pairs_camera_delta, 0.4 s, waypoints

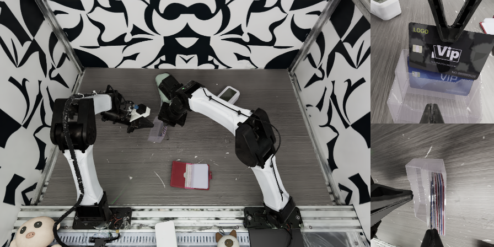R -79 -1 854, -41 41 82, 88 40 24, 0. L -150 8 909, 88 28 39, -4 86 -52, 0. Camera 839, 1 -51 -86

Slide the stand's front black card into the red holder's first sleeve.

R: position x=+11 y=-23 z=-38 rotation rx=+1.5 ry=-0.9 rz=+0.5 | L: position x=-2 y=-12 z=-26 rotation rx=-0.4 ry=-2.2 rz=+1.3
